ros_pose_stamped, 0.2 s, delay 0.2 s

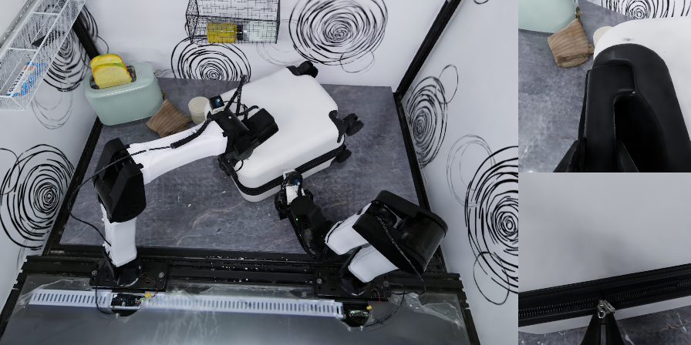R 256 -117 85, 88 34 -34, 37 -93 1, 6. L 354 71 197, 67 36 -65, 47 -88 -1, 30. Camera -176 -43 894, 51 0 -86, 3 -100 2
right_pose: {position: {x: 0.2561, y: -0.1168, z: 0.0848}, orientation: {x: -0.803, y: -0.155, z: -0.566, w: 0.103}}
right_gripper: {position: 0.0058}
left_pose: {position: {x: 0.3539, y: 0.0708, z: 0.1968}, orientation: {x: -0.882, y: -0.221, z: -0.404, w: 0.105}}
left_gripper: {position: 0.0296}

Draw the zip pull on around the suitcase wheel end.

right_pose: {position: {x: 0.2828, y: -0.1662, z: 0.0918}, orientation: {x: -0.805, y: -0.128, z: -0.572, w: 0.093}}
right_gripper: {position: 0.0008}
left_pose: {position: {x: 0.3541, y: 0.0708, z: 0.1969}, orientation: {x: -0.881, y: -0.223, z: -0.404, w: 0.103}}
left_gripper: {position: 0.0252}
